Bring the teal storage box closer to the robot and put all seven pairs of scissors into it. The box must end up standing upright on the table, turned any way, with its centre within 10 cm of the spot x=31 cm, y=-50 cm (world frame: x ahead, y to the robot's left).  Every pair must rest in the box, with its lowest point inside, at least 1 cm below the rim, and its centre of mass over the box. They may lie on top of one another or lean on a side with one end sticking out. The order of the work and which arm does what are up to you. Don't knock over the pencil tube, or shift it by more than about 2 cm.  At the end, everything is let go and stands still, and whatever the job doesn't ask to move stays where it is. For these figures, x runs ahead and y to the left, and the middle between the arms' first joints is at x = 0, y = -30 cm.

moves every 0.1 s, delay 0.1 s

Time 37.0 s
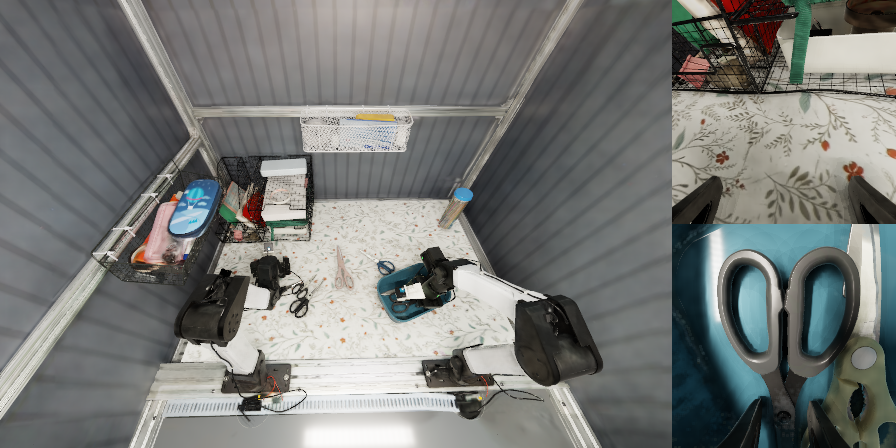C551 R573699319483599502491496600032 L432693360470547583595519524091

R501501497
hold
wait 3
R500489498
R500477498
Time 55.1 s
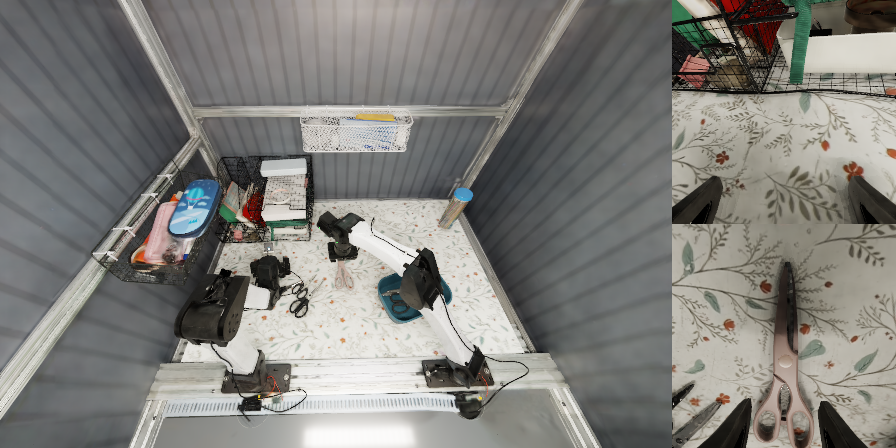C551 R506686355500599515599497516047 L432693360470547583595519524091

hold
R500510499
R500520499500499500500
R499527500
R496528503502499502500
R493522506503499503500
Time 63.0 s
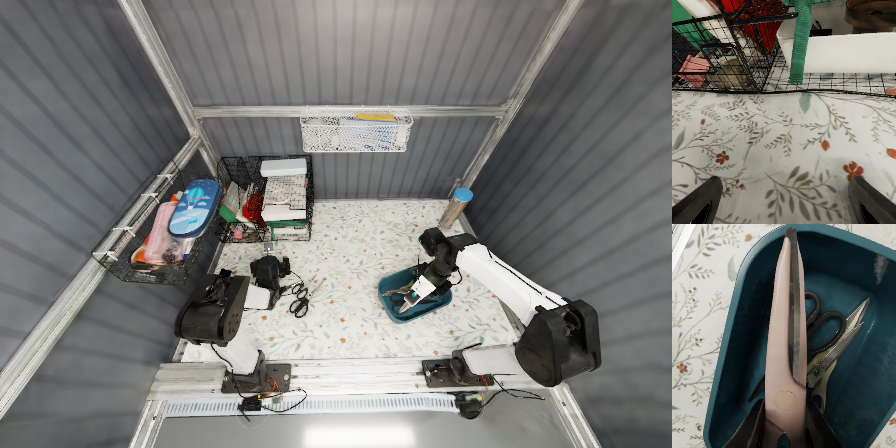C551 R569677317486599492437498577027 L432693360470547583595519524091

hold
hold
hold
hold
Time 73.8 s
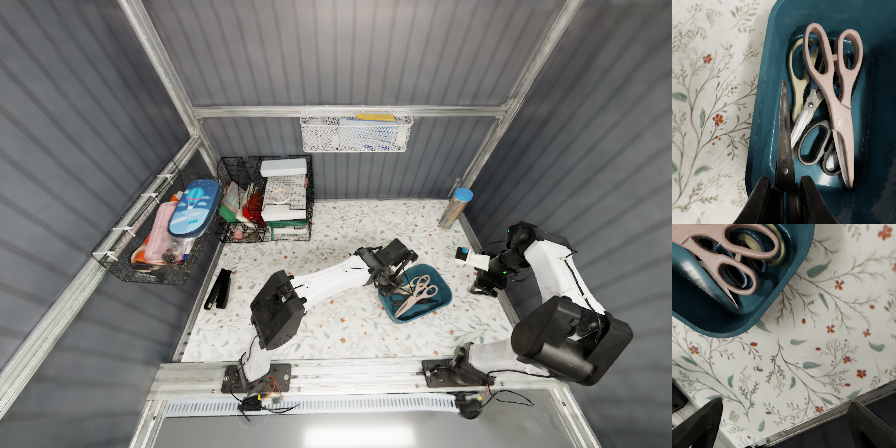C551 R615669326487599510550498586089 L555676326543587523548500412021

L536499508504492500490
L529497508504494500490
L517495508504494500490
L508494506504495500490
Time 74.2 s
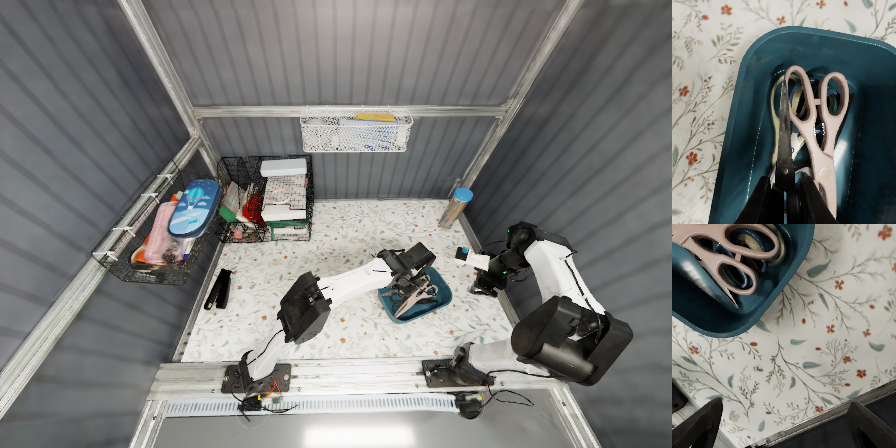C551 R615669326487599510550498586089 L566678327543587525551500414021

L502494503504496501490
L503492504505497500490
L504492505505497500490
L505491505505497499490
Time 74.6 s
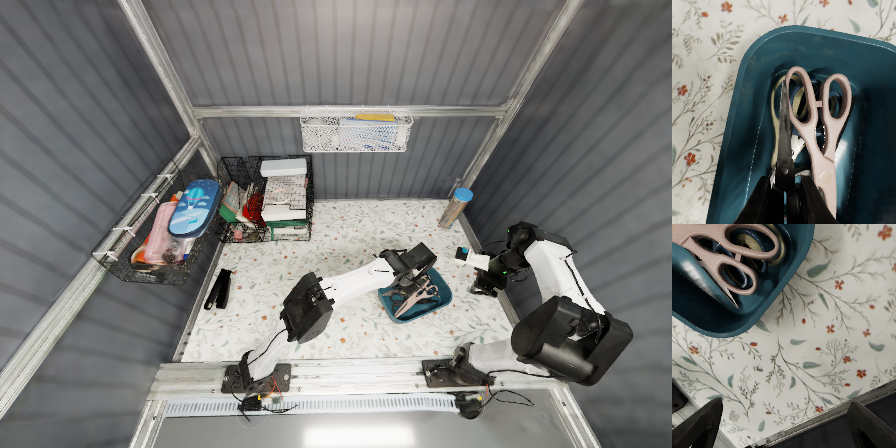C551 R615669326487599510550498586089 L565678327541587525552500414021

L505492505504497499490
L503496503503498499490
L502499503
L501501502
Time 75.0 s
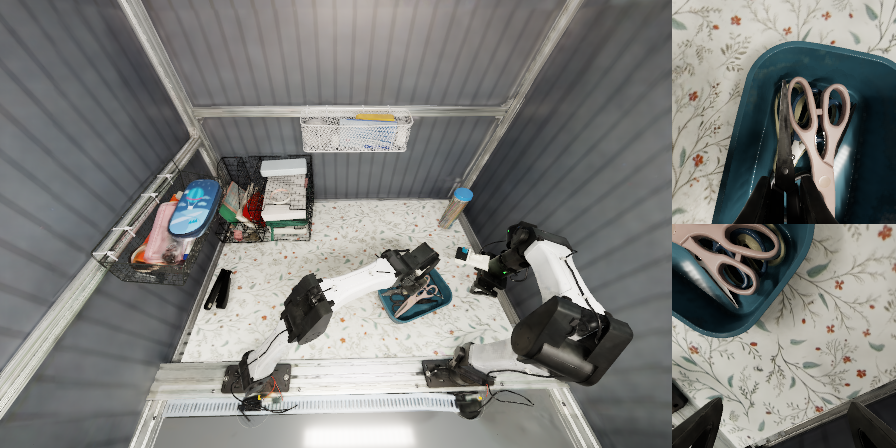C551 R615669326487599510550498586089 L566676328541586529553503416021

hold
hold
hold
hold
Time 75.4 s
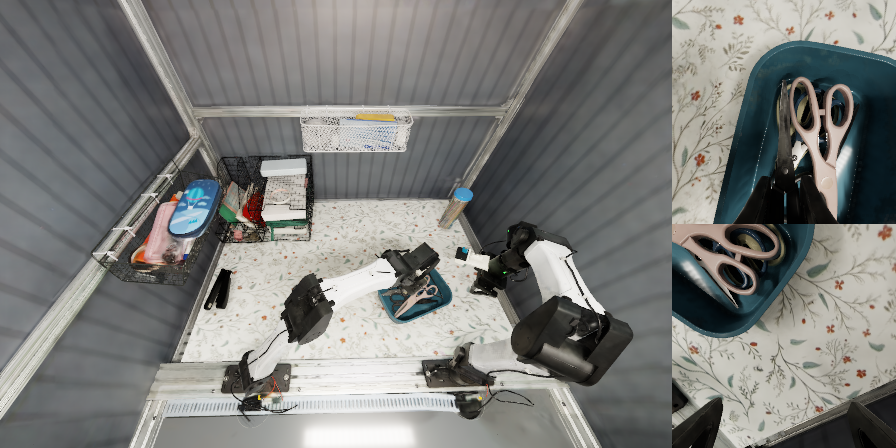C551 R615669326487599510550498586089 L566676328541586530554503416021

hold
hold
hold
hold
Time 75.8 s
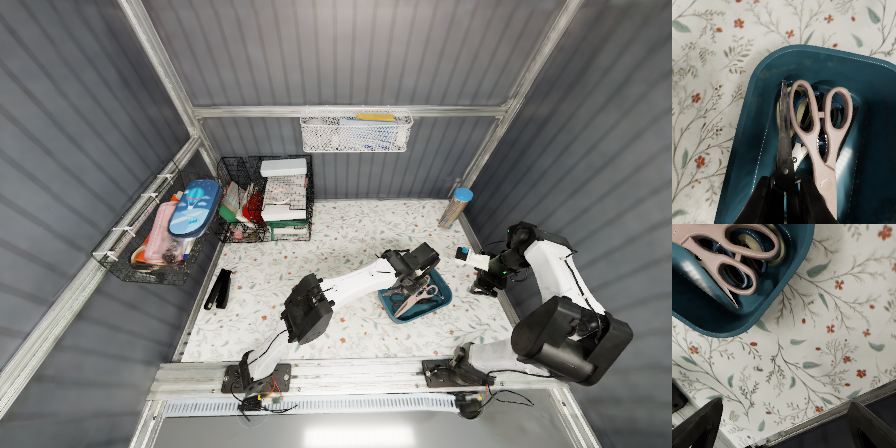C551 R615669326487599510550498586089 L567676328542586530554503416021

L499512499
L499523498
L498534498
L498538499
L502532500
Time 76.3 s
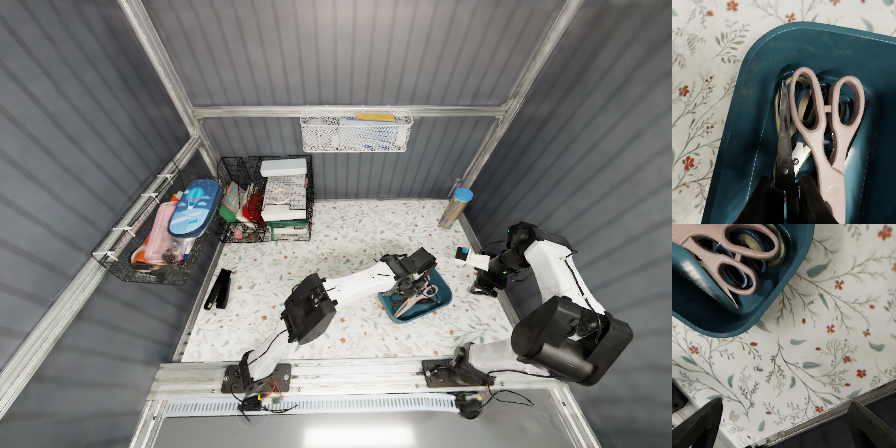C551 R615669326487599510550498586089 L566686328540587529554504416021

L503529501
L503521502
L503516501
L502509501
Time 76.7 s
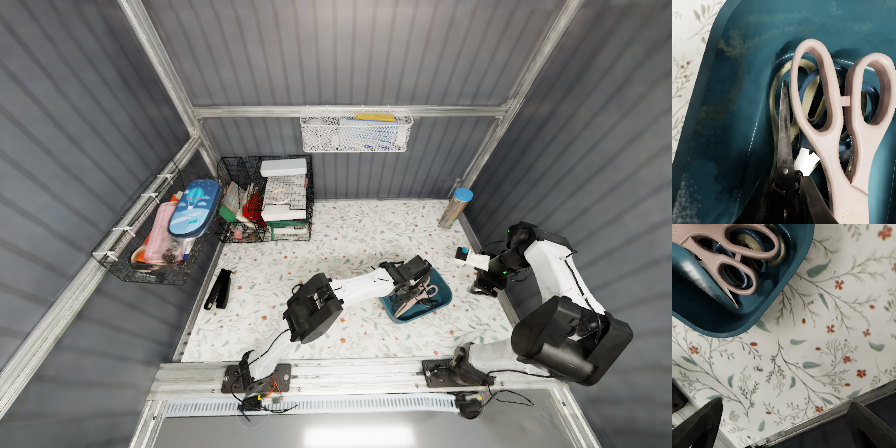C551 R615669326487599510550498586089 L566693328541586530554503416021

L501505501
L499504500499501500518
L498504499499501501518
L497505498499501501516
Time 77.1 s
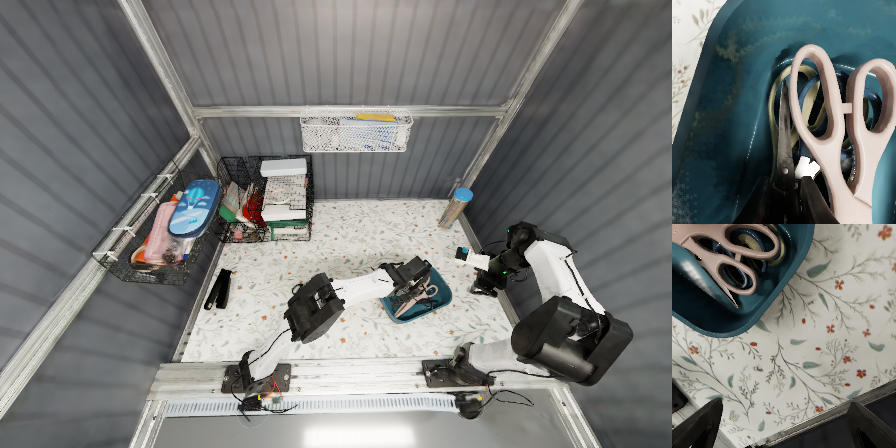C551 R615669326487599510550498586089 L567693328542585530554503416037

L497504498
L497504499
L497504499
L499503498
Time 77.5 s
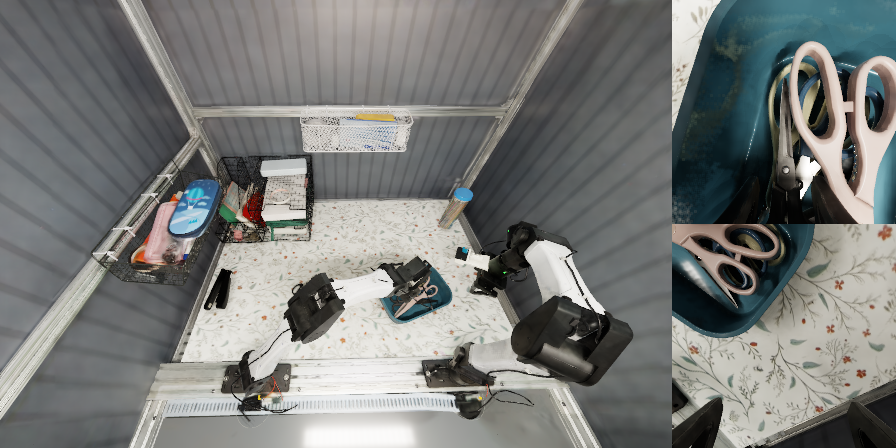C551 R615669326487599510550498586089 L567693328542586530554503416037

L499502498
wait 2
L499488499
L499475499
L492452501
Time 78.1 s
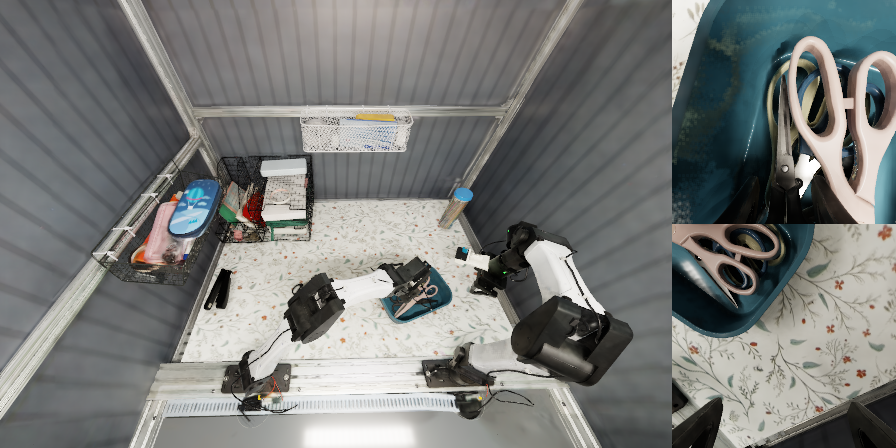C551 R615669326487599510550498586089 L566693327540587529553503415037

L487430503
L467427504501498498500
L447427508501496498500
L426443511500493498500
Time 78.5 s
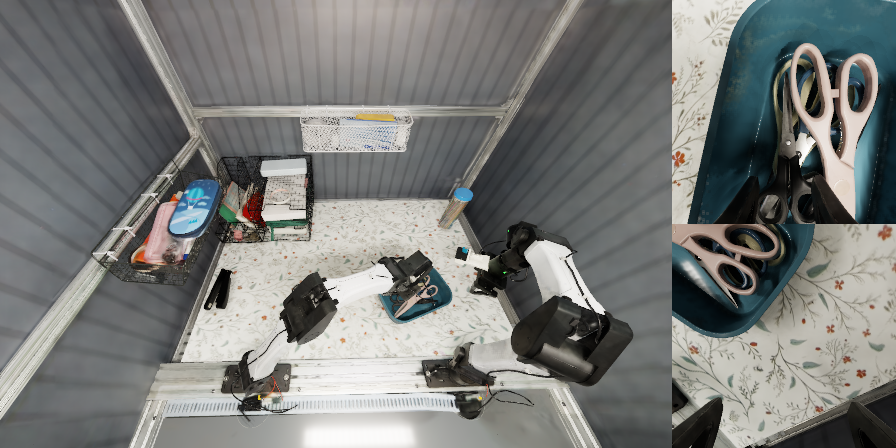C551 R615669326487599510550498586089 L560681327539588528553503415037

L415463512500492500500
L412481510499491501495
L417486510499491501495
L421485511500491499495
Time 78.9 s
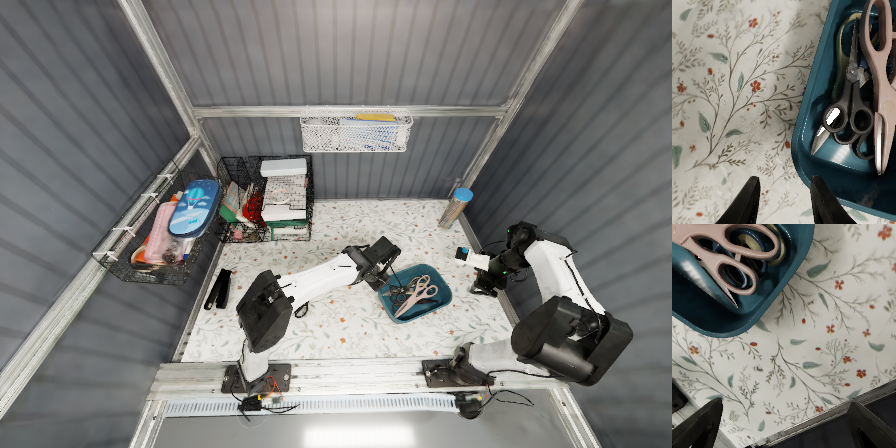C551 R615669326487599510550498586089 L527676331531591529563503423033

L423484512501491498500
L422489511502492498500
L423495511503493498500
L428502510503495499500
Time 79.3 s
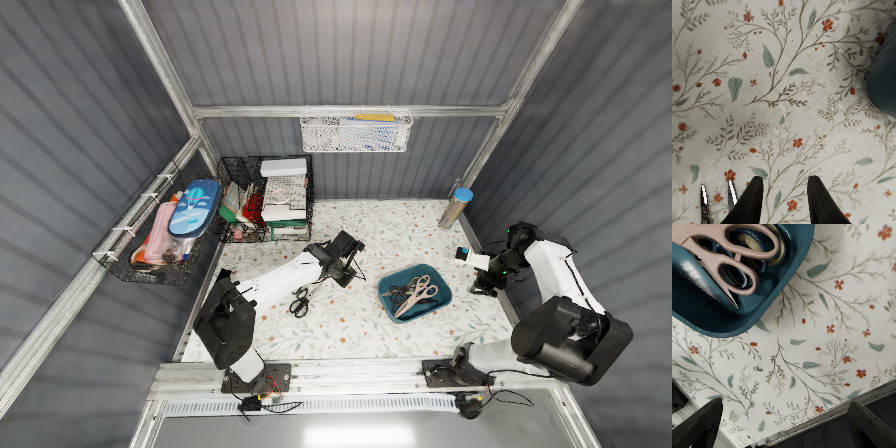C551 R615669326487599510550498586089 L502677334526592530572502430031

L434506510503496499500
L445505509504499498500
L454504509505501497500
L468498508505503497500
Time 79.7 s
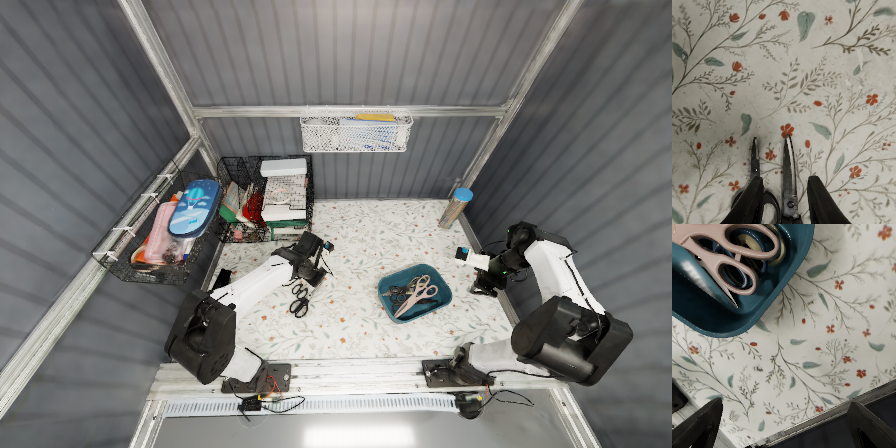C551 R615669326487599510550498586089 L480684336522593529577502436031

L478495507506503497500
L491490506506504497500
L498489503505503497500
L502487503505502497500
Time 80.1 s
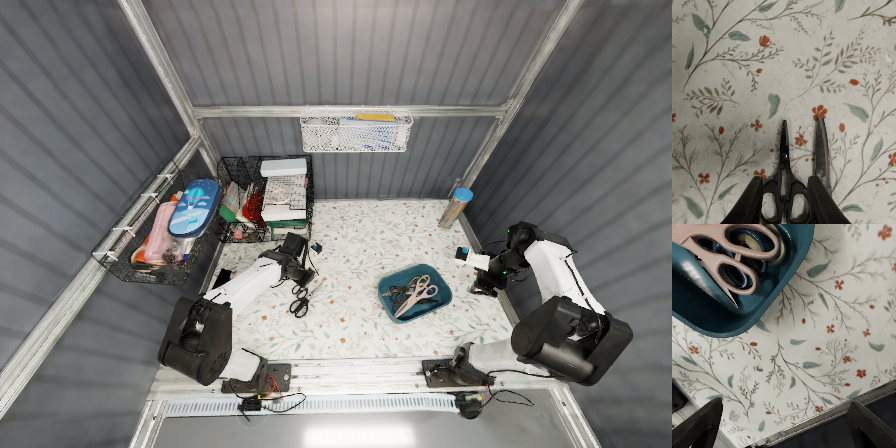C551 R615669326487599510550498586089 L474686337523593530575503434031

L502487503504501497500
L501487502504500497500
L501487502504500497500
L500489502503500498500
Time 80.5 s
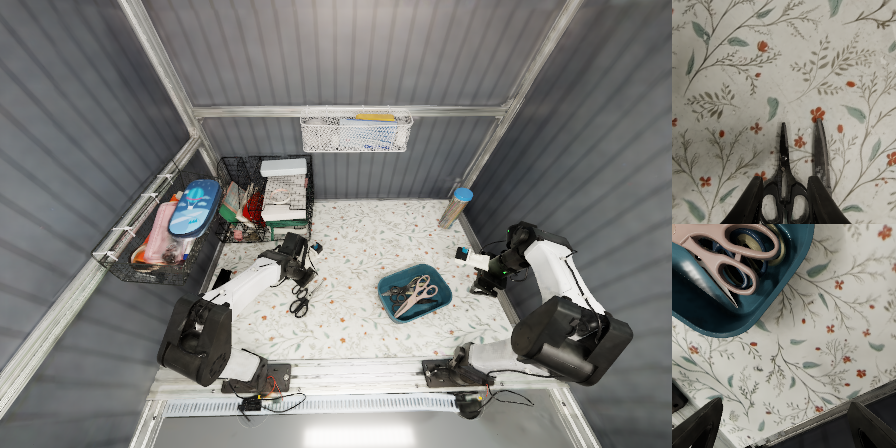C551 R615669326487599510550498586089 L474684338525592532575503433031

L500494501
hold
hold
hold
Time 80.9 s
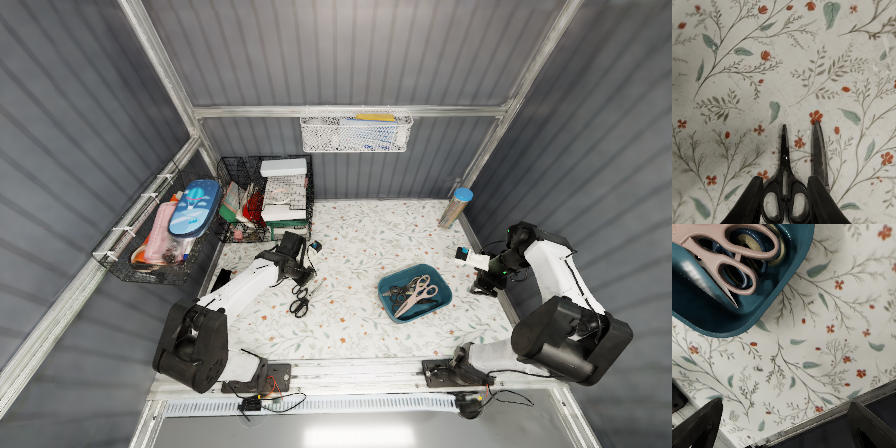C551 R615669326487599510550498586089 L474683338526591534575503434031

L499509501
L499518501500498500500
L499527501
L500533501
L500531504
L501528506
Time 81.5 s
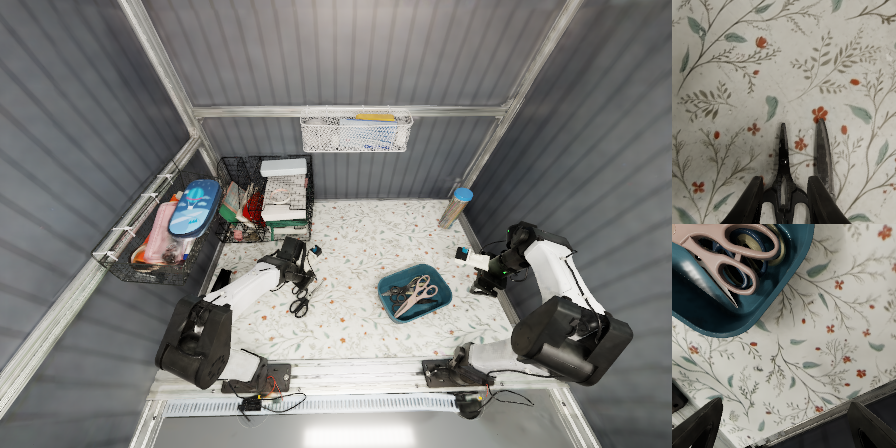C551 R615669326487599510550498586089 L474691337525591532575503434031

L501523506
L501520506
L500517504
L500515503
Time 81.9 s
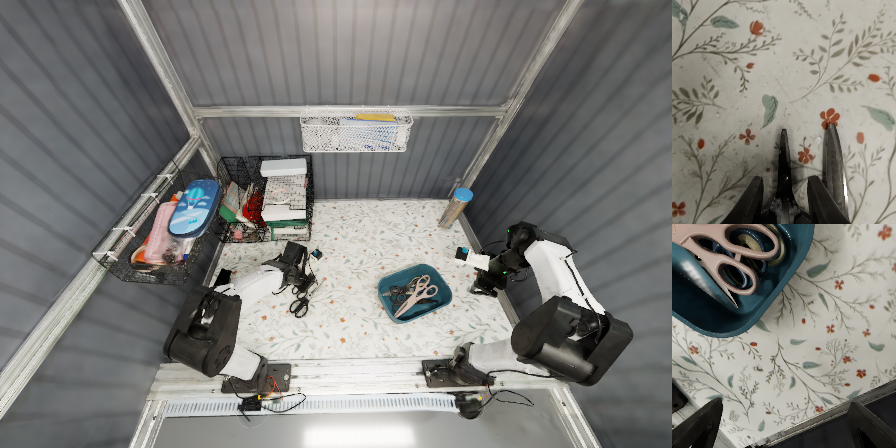C551 R615669326487599510550498586089 L474696338526591534575503434031

L500511502
L500509501
L500507501
L499508499
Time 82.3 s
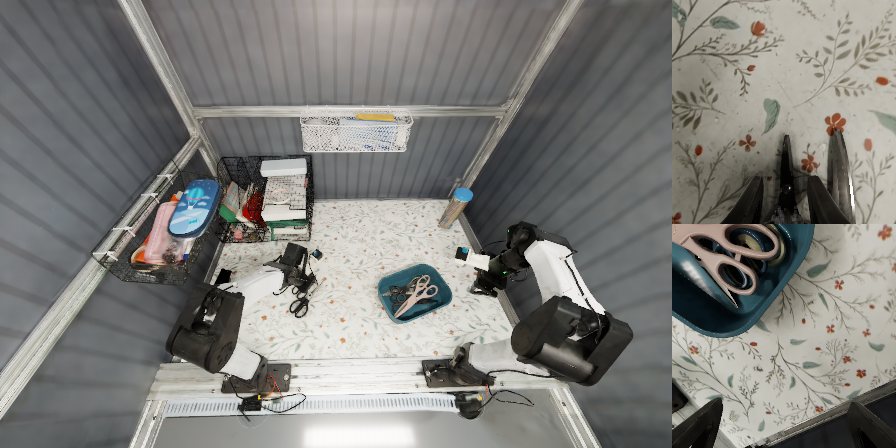C551 R615669326487599510550498586089 L474697339526590535575504434031

L499508499
L499507498
L499504499
L499502499
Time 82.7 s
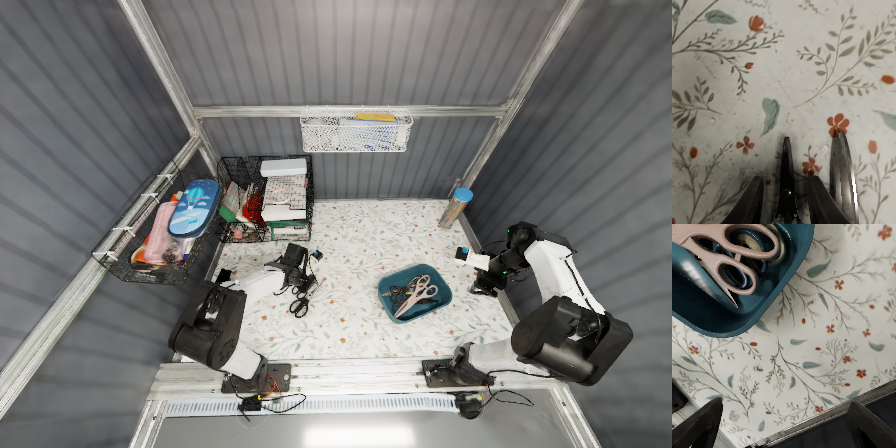C551 R615669326487599510550498586089 L474699339526590534575503434031

L499502499
L499502499
L499502499
L499502499
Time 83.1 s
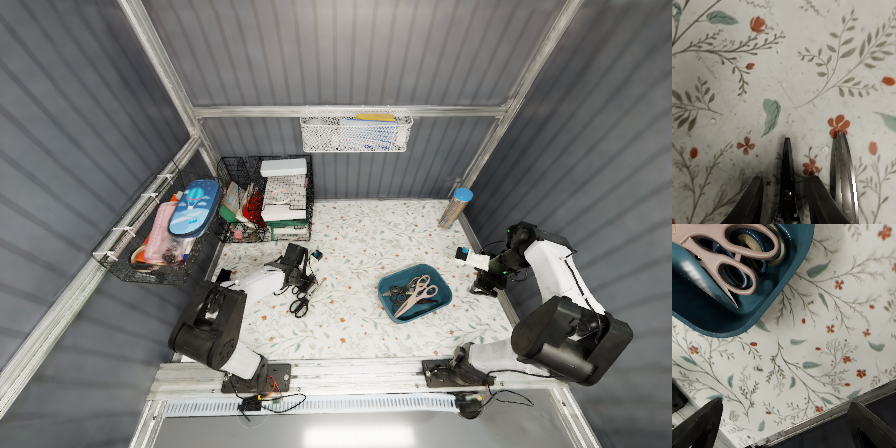C551 R615669326487599510550498586089 L474699339526590534576503435031

L499502499
L499502499
L499502499
L499502499
L499502499
L499502499499499501469
L499502499499499501469
L499501498499499501488
L498499497499499501491
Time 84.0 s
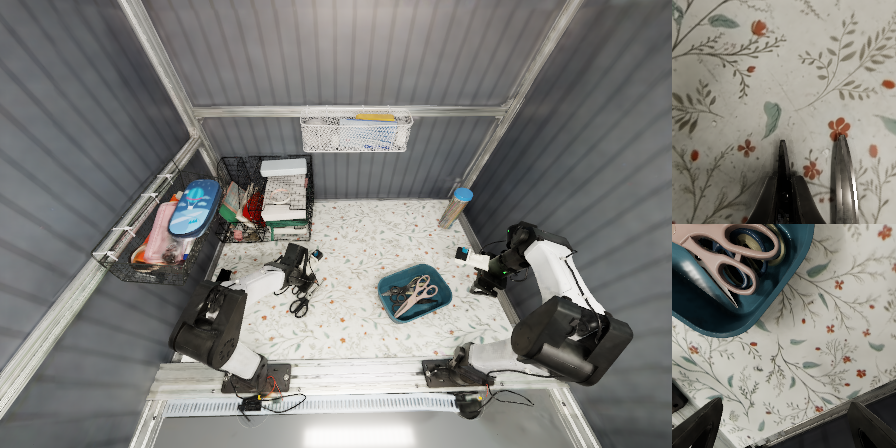C551 R615669326487599510550498586089 L475699339526590535576503435010

L498499497498499501491
L499499496499500501491
L499499496
L499499496
L499499497
L499499497
L499499496
L499499497
L498499497
L498499497
L499499498
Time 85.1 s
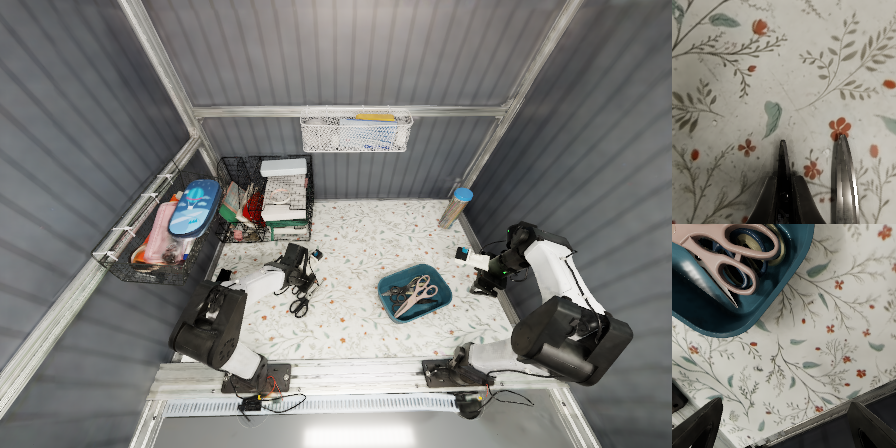C551 R615669326487599510550498586089 L474699339526590535576503435010

L500498498
hold
hold
hold
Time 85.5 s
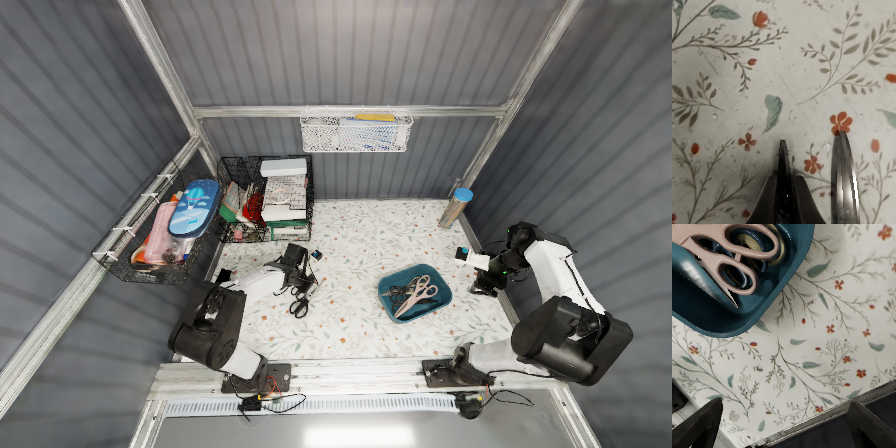C551 R615669326487599510550498586089 L474699338525591534576503435010

L501499501
L501499502
L501499502
L501499502
L501499501
L501486502
L501474501
L510456501
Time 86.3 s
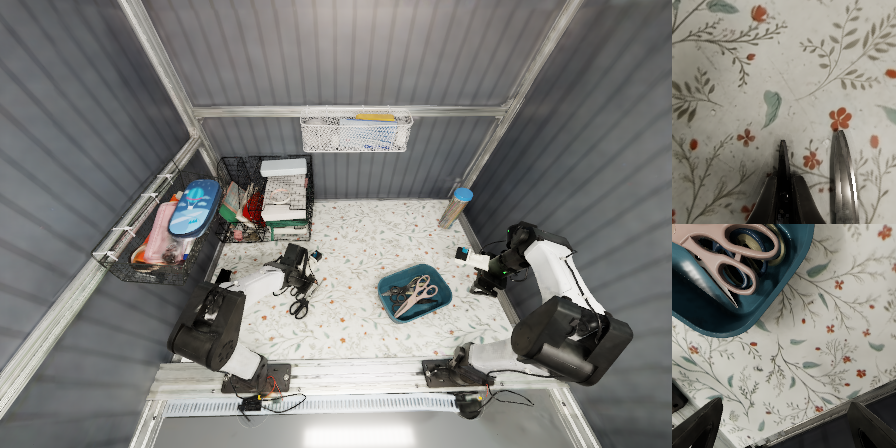C551 R615669326487599510550498586089 L473697336523592531576502435010

L521440506503501498491
L542436505504504498491
L556442499502505498491
L566456492499509499491
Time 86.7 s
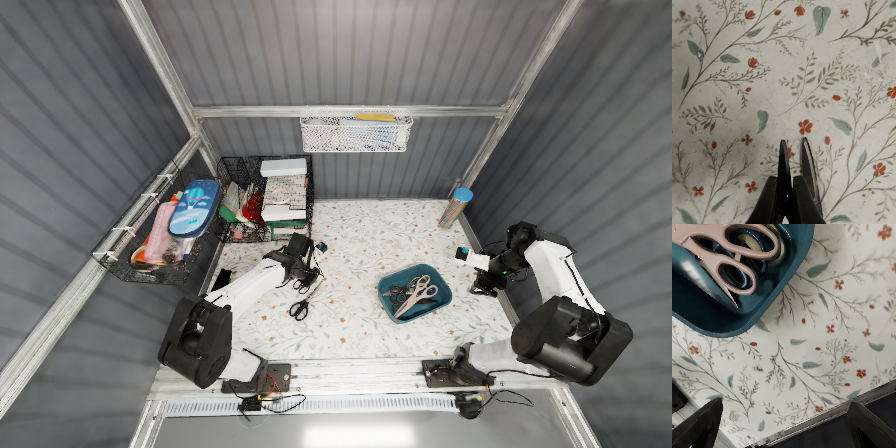C551 R615669326487599510550498586089 L487677337527590533571504430010

L569465491498510500491
L571478493497512501491
L573485493498514501491
L576491494499515500491
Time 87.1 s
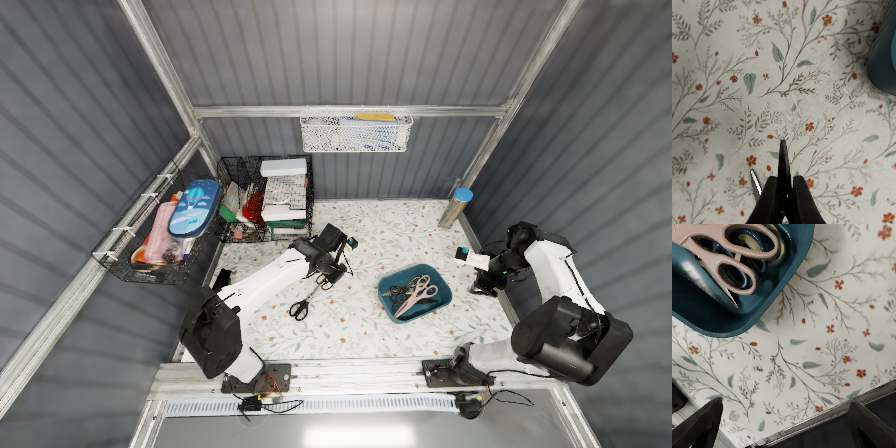C551 R615669326487599510550498586089 L508670333531591526560503420010

L578495495500516499491
L580500496501515498491
L581504496501515498491
L578508496501513497491
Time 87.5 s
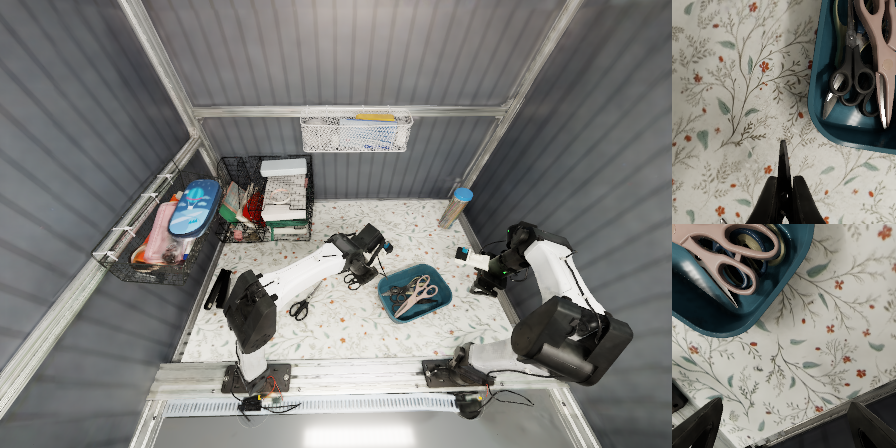C551 R615669326487599510550498586089 L533670330534592520544503410010

L575510496501511497491
L564511496501507497491
L555510497501505497491
L541508499
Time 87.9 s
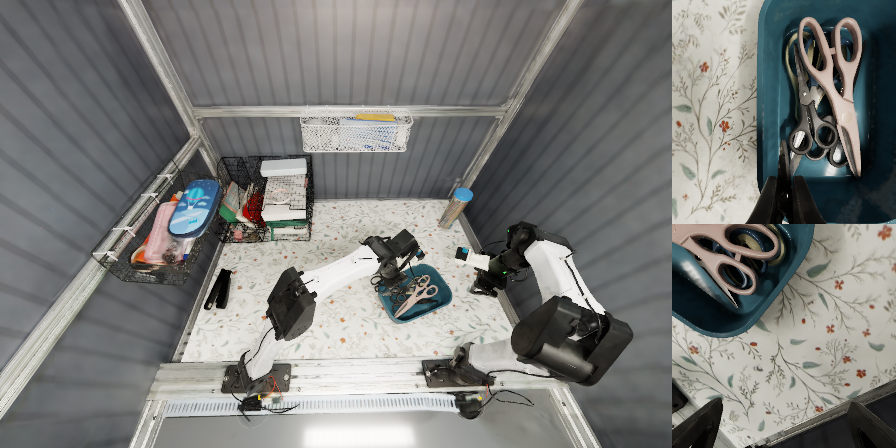C551 R615669326487599510550498586089 L554674327536592517534503406010

L532506501
L520504503
L513502504
L509501504
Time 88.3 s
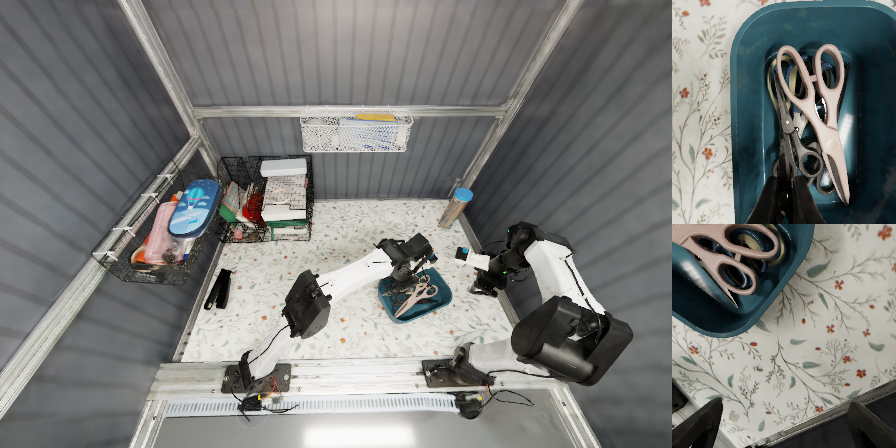C551 R615669326487599510550498586089 L560675327537592516533503406010

L509501504
L510501504501499497491
L510502505
L510501504
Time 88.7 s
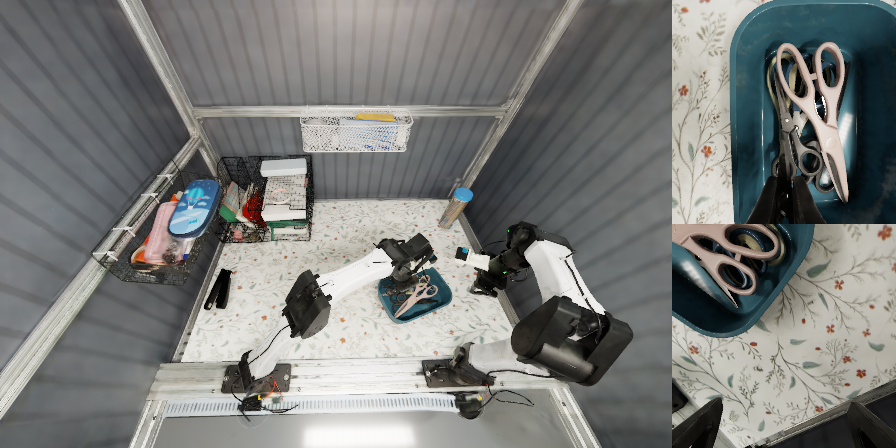C551 R615669326487599510550498586089 L561676327536592516534502406010

L508500504
L506498502
L505497502
L503497501
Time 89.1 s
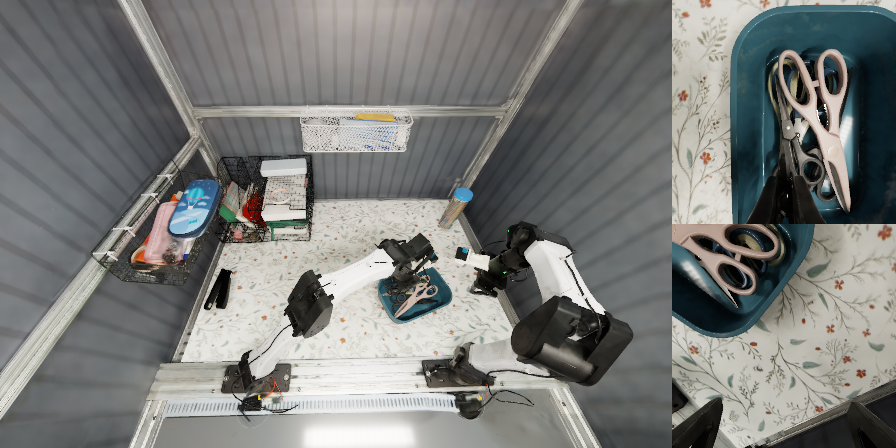C551 R615669326487599510550498586089 L562676328538591516535503406010

hold
hold
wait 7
L499511499
L499521499
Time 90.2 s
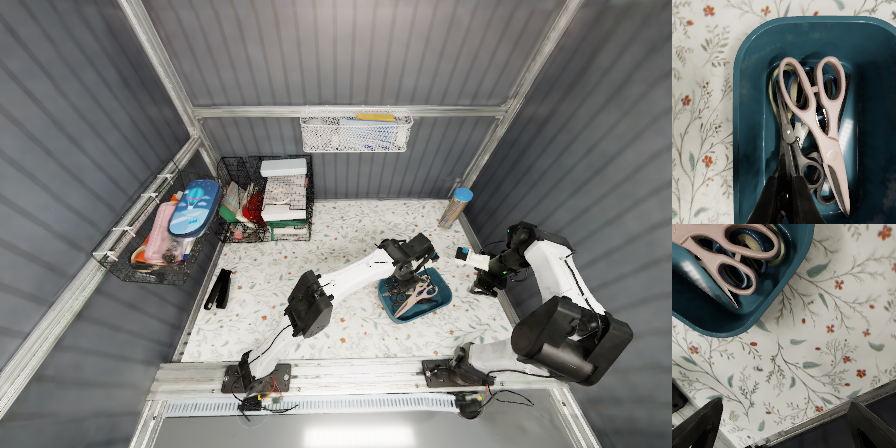C551 R615669326487599510550498586089 L563677328539591517534503406010

L498533499
L499534500
L502527502
L505521503502500497491
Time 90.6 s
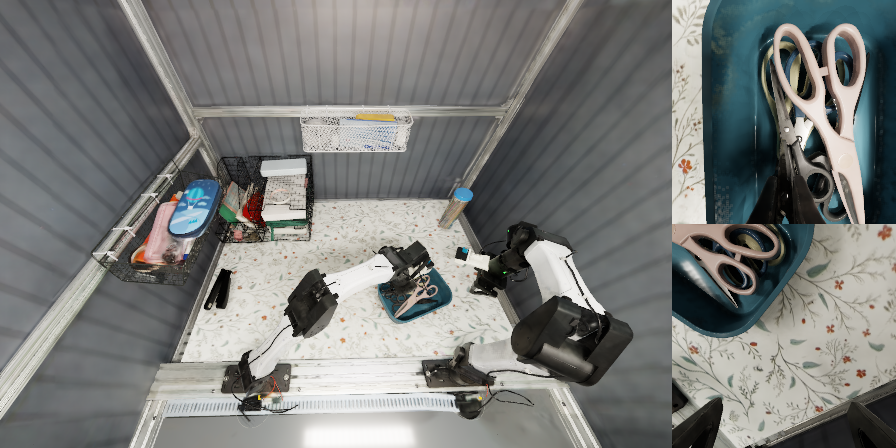C551 R615669326487599510550498586089 L561688327536592515534502406010

L504517503502500497491
L503515503
L501511502
L501507501
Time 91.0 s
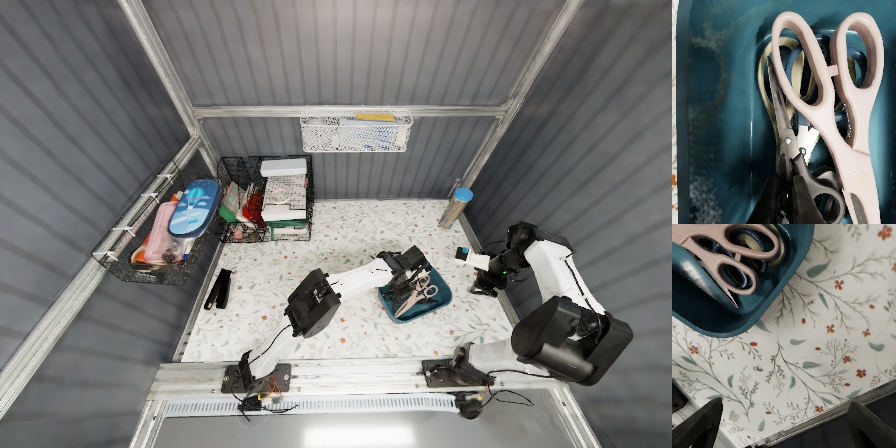C551 R615669326487599510550498586089 L562691327538591517534503406010

L499506501500500500518
L498506500500500501518
L497507499499500502515
L497507499
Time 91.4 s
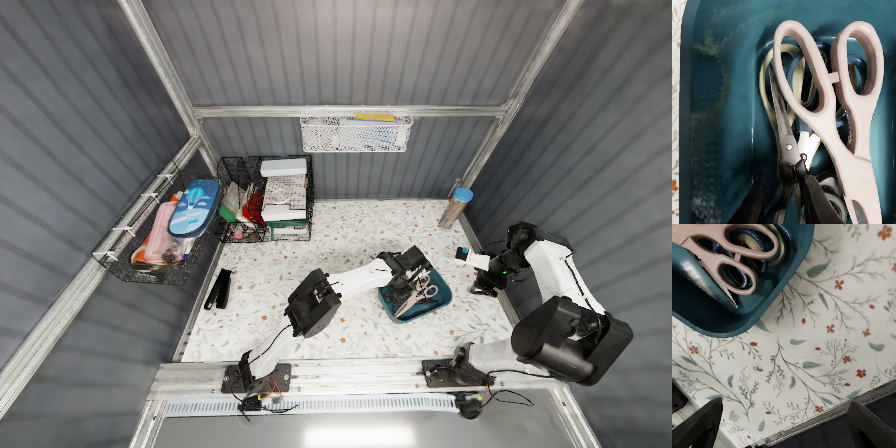C551 R615669326487599510550498586089 L563691328539590517535503406027

L497506499
L497504499
L497504499
L497504499
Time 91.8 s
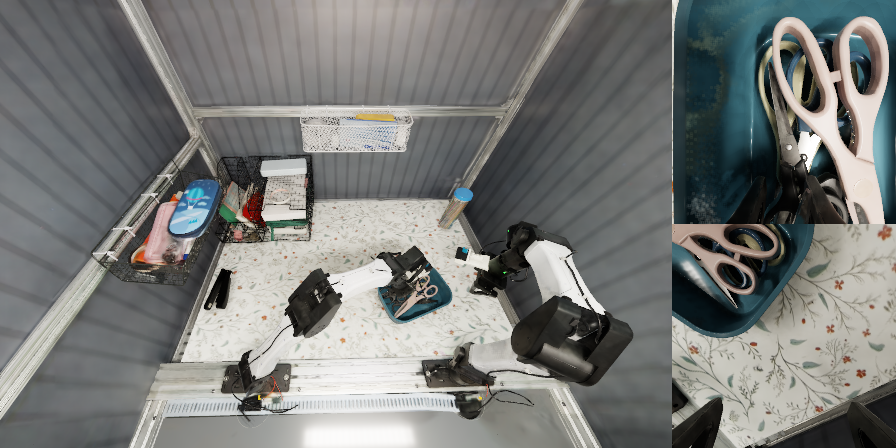C551 R615669326487599510550498586089 L563691328539590517534503406027

L497504499
L497504499
L497504499
L498504499
L498503499
L498503499
L498503499
L498503499
L498503498
L498503499
L498503499
L498491499
L498478498
L492458499
L489439500
